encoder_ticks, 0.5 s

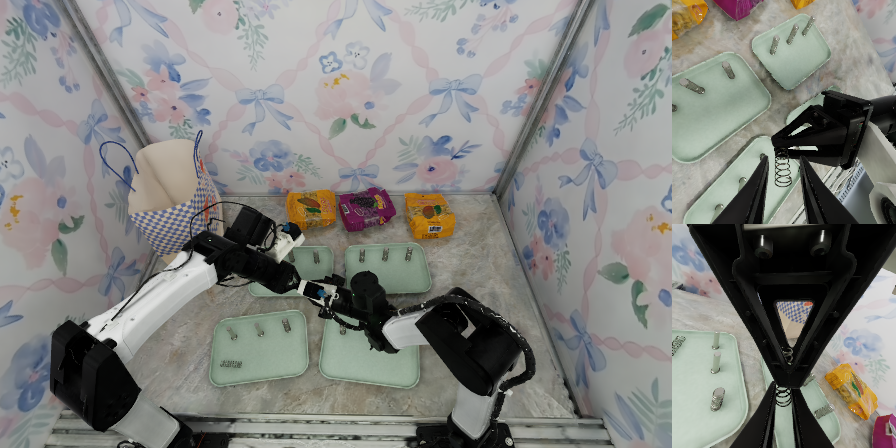R joints 39 102 38 57 -23 -30, 316 38 152, 46 88 -12, 82 -36 44, 16. L joints -30 93 82 -51 21 0, 312 55 188, 19 -52 -83, -62 -72 31, 32. Camera -103 -56 878, 64 1 -76, -3 -100 -3
2493,3212,2476,2698,1785,1703,16,1701,3106,2985,1467,2281,2050,32

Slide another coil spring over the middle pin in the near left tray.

2490,3213,2477,2700,1777,2065,0,1710,3140,3017,1462,2287,2054,33
